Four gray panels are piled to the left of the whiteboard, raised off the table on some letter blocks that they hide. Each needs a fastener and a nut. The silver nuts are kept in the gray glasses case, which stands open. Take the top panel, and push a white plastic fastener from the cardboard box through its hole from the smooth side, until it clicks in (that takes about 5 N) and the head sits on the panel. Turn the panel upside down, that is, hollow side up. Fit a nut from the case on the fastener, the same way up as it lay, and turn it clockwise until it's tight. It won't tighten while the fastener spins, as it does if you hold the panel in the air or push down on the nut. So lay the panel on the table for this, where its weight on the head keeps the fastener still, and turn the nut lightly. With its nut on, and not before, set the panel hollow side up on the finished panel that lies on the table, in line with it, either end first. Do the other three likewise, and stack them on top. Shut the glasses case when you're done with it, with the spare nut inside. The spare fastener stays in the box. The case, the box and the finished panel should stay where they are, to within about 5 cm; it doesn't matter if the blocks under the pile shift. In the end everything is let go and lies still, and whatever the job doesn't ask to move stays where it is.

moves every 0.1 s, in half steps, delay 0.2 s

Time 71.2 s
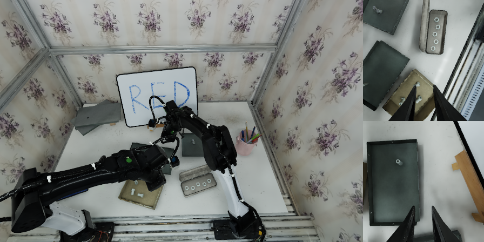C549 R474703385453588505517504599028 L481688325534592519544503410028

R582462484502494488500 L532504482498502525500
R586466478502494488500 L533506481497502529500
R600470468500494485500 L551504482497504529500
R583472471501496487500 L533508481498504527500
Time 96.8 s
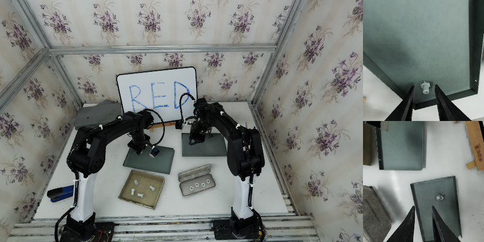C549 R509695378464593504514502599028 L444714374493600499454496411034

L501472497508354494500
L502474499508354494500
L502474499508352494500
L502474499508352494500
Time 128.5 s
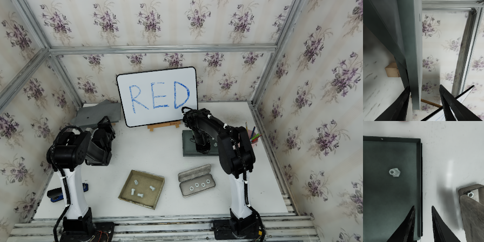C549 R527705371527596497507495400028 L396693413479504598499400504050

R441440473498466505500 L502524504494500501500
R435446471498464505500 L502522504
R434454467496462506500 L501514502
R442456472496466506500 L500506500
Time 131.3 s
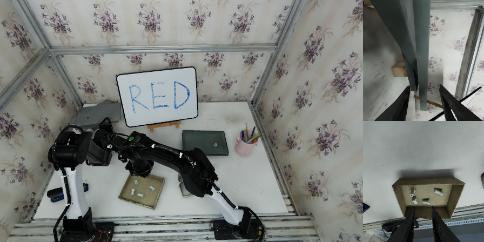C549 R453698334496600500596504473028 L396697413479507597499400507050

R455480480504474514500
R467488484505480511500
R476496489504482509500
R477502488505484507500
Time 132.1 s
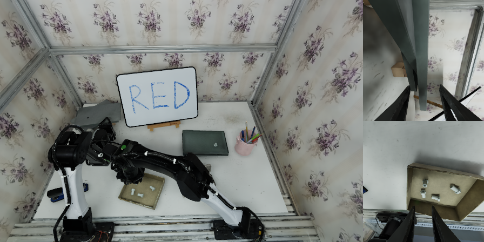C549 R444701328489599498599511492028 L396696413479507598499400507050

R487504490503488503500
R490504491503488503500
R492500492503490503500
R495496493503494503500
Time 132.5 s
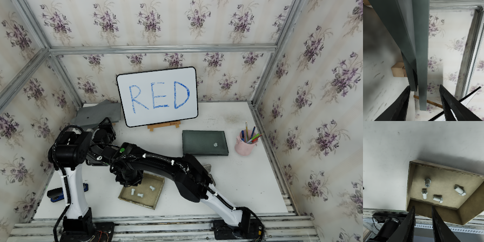C549 R442703326489599498599511496028 L396696413479507598499400507050

R494490496503494503500
R495486498503496503500
R495484498503496503500
R495484498503496503500
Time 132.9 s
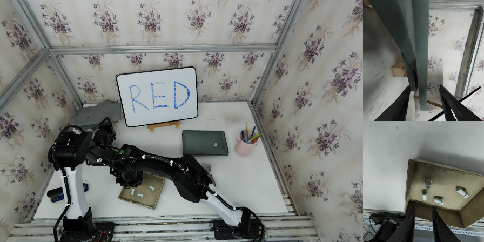C549 R442705326489599498599511497028 L396696413479507598499400507050

R495484498503496503500
R496484500
R496484502
R497484503
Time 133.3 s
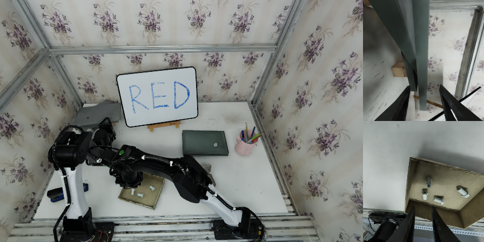C549 R442705325489599497599511499028 L396696413479507598499400507050

R498486505
R500490504
R502492504
R503494501
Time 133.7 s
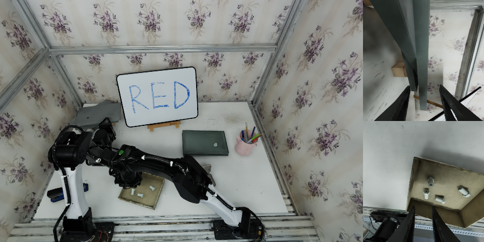C549 R441704325487599498599513499028 L396696413479507598499400507050

R503496501
R501496502
R500496500
R500496500
R500496500
R500496500
R500496500
R500496500
R500496500
R500496500
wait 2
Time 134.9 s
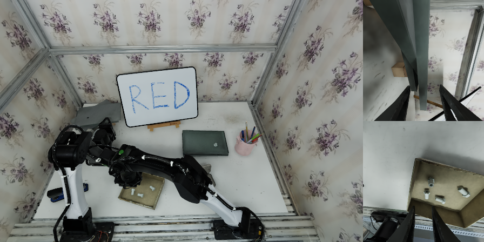C549 R441703325487599499599513499028 L396696413479507598499400507050

hold
hold
hold
R492520501502498504500 L501500502500500500460
R484542503503494507500 L501500502500500500460
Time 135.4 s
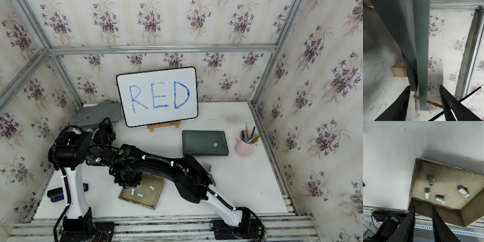C549 R441703325487599499599513499028 L396696413479507598499400507050

R489562500502494506500 L500480500506500499469
R492568501502496504500 L500464500512500502487
R489552500 L501458502513500501487
R491540499501496502500 L501446502516500502488
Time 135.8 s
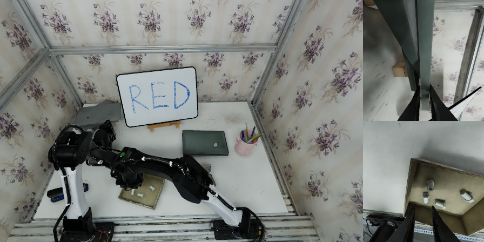C549 R442708325487599499599513500028 L396697413479507598499400507014

R497536497 L501436502519500503490
R503538497498498496500 L500430500521500504490
R508538494 L500426500523502503490
R502528495 L501420502524500505490
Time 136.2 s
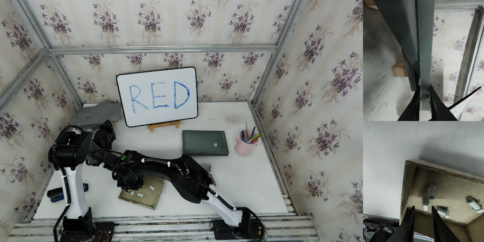C549 R441713325486599499599514501028 L396697413479507598499400507014

R502528495 L501416502526500504490
R502526495 L501410502526500504490
R500524496 L501406502527500506490
R502524495 L501404502528500505490
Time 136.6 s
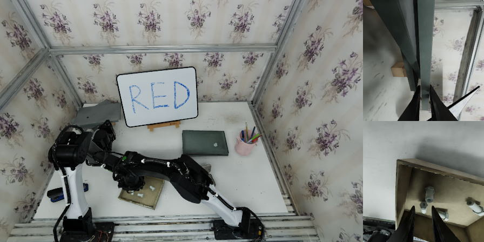C549 R442714325487599499599513501028 L396696413479506598499400506014

R501522497 L501408502527500506490
R501520497 L501408502526500504490
R501518497 L501408502526500504490
R504516498 L501408502526500504490
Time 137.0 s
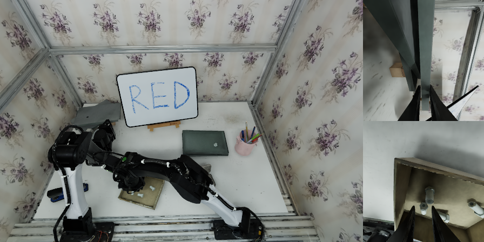C549 R442714325487599499599513501028 L396695413479505598500400506013

R504516498 L501410502526500504490
R504514498 L501410502526500504490
R502508499 L501416502526500504490
L501432502522500501490
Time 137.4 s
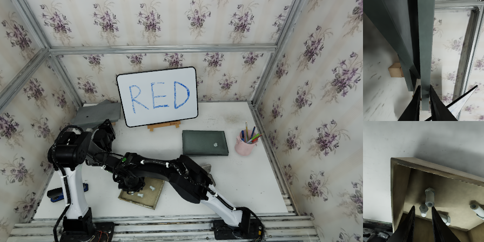C549 R442716325487599499599513501028 L396694413479504598500400504013

L501456502516500502490
L501478502509500501490
L499492503
L500496504
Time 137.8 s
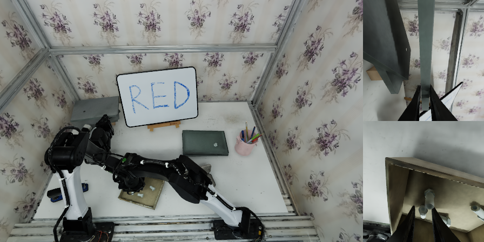C549 R442716325487599499599513501028 L396685413479495598502400495013

L500498504
hold
hold
hold
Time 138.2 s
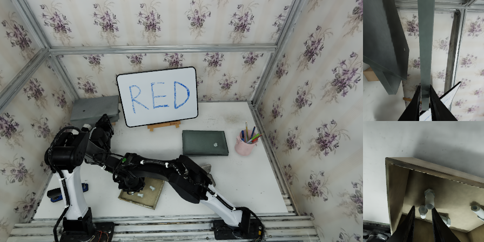C549 R442716325487599499599513501028 L396684413479493598502400494013

L500504500
L500506500
L500506500
L500506500
L500506500
L500506500
L500506500
L500506500
L500506500
L500506500
R500500500 L500504500
R501498502 L500504500
L500504500
R501498502500500500472 L500504500
R500498500500498500472 L500504500
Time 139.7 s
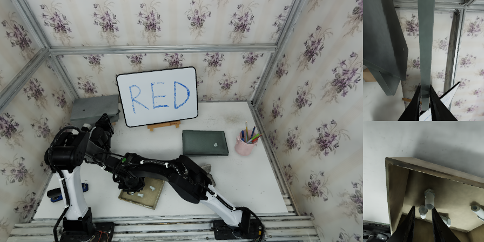C549 R442716325488599499599512501028 L396683413479493597502400493013

R498496501501498502486 L500504500
R498496501501500502485 L500504500
R498496501501500502486 L500504500
L500504500
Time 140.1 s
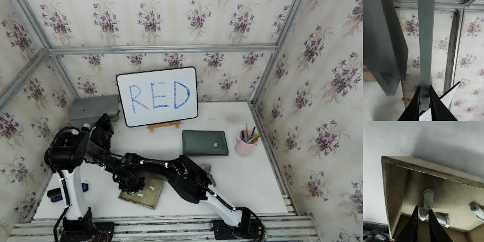C549 R442717325488599499599512502016 L396683413479493597502400493013

L500504500
L500504500
L500504500
L500504500
L500504500
L500504500
L500504500
L500504500
L500504500
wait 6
R506470499499500498490
R514440496496500495490
R521412493494498492490
R517414493495498493490
R502414506500492504490
R494420518503488516490
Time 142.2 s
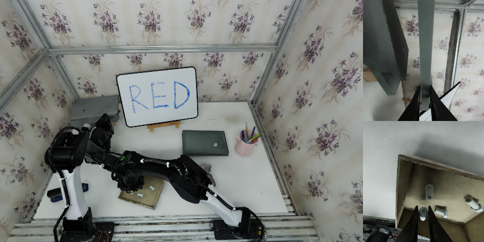C549 R442711325488599498599512502016 L396684413479493598502400493013

R490424522504488520490
R488418538506480530490
R486418548509472535490
R493424555510464539490
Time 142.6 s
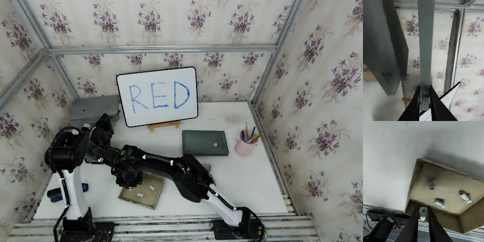C549 R441704326484599497598516507016 L396684413479493598502400493013

R498432557513460540490
R501436554513456540490
R500434550514454544490
R495434544514456542490 L498492470496500500490
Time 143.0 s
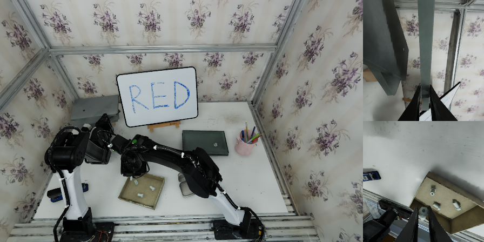C549 R442697335469595497593531521016 L396684413479493598502400493013

R496436537515460539490 L497484442493498499490
R492438532514462538490 L496474419491498499490
R496442526513464536490 L495454413494494501490
R498442527513466536490 L497446412496492500490
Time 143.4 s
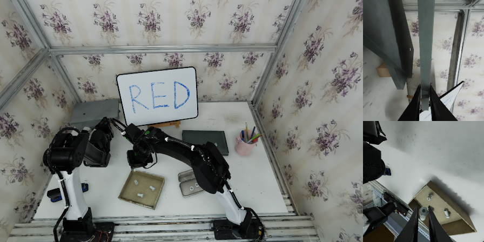C549 R444693343455589495582544538016 L396687408479500598501400500013

R501442528513468536490 L496460410489490500490
R501440528514468538490 L503480410483492501490
R500438526514468538490 L509496409477492501490
R501440523514468538490 L512506410475494502490
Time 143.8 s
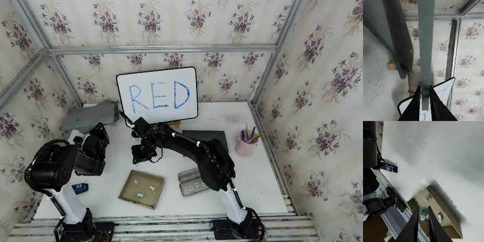C549 R446690348445583491570552550016 L396681394476504597501400505013

R503440523514468538490 L520512409473496503490
R504440520515468539490 L525520411473498503490
R506440519515468539490 L528526412471498504490
R506438519515468539490 L539528423471502504490
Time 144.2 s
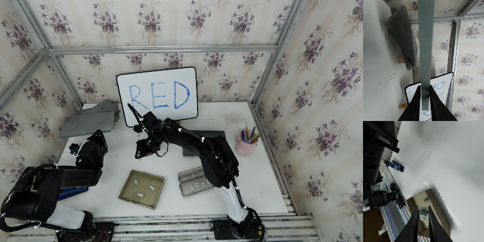C549 R448688353435575487556558560016 L399679380476513596502401514013

R506438519515468541490 L548530429471506504490
R507440517515470539490 L553532436471508504490
R507444517515470539490 L558538442471510504490
R508450514515470539490 L559540451471510504490
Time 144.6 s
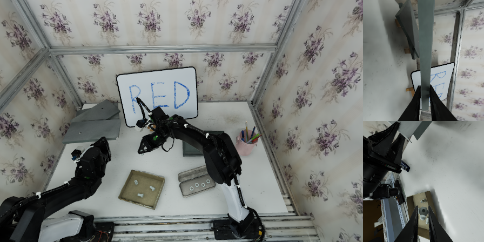C549 R450685357428567483541562567016 L408678371481520596504402521013

R508454514514470538490 L560534457473510503490
R509460516512470538490 L561520465476510499490
R510464518512472538490 L564502472480510498490
R508468518510472539490 L564494477483510496490
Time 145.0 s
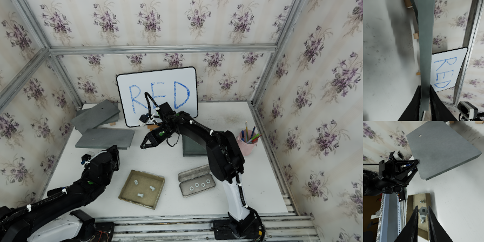C549 R453679361420555478522562576016 L423685362494535594509407535013

R510472524514474538490 L566498481483510496490
R511472530518476538490 L566508482480508500490
R512476532520478537490 L565512485480508500490
R507478521514482529490 L566506491482508499490
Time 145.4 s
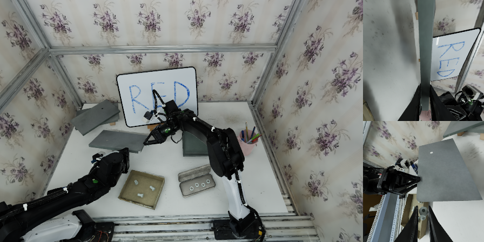C549 R456678365415545473505559581016 L438684359507542590510410542013

R499480509509486520490 L558500497486506497490
R496478500504490514490 L552498499489506496490
R495480498500492511490 L545498498492504497490
R496482500497494508490 L530498498493502499490
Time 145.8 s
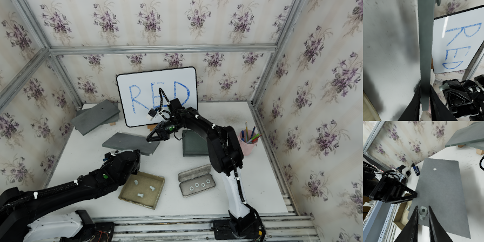C549 R458677369412538471495553585016 L449686358514549586512413548013

R496482500497496508490 L520504500
R497488499495496504490 L512508502496498502490
R500496496 L509514501496498502490
L510508502
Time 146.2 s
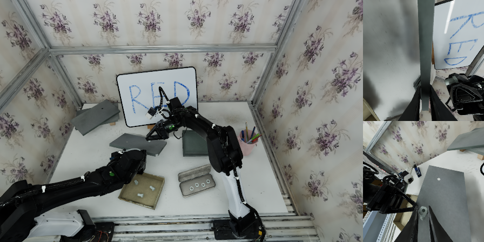C549 R457675369412536470491551586015 L456687358518552583512415551013

L511502504500498500490
L513498505
L512498508502500499490
L512494508
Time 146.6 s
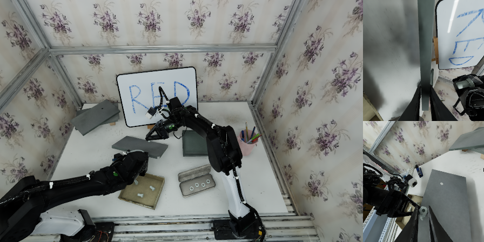C549 R457674369412534468490552584015 L458691357518555581514417554013

L508490508
L503486507
L501484506
L501484506
